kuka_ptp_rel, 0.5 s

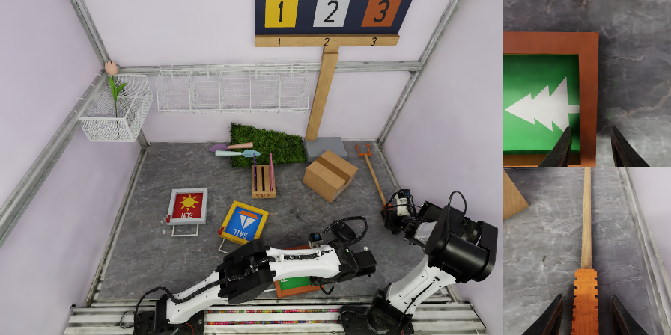R joints -35 101 36 19 -27 -25, 351 -474 19, 76 -1 -65, -1 -100 0, 49. L joints -84 138 117 -67 -16 -88, 132 -153 28, 25 3 -97, 16 -99 2, 41. Camera -117 64 877, 63 -1 -77, -1 -100 0

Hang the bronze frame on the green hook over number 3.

R: PTP_REL {A1 -0.01, A2 0.12, A3 0.01, A4 0.11, A5 0.08, A6 0.08}
R: GRIP(50.2)
L: PTP_REL {A1 -0.06, A2 0.15, A3 0.32, A4 -0.14, A5 0.27, A6 -0.43}
L: GRIP(41.8)
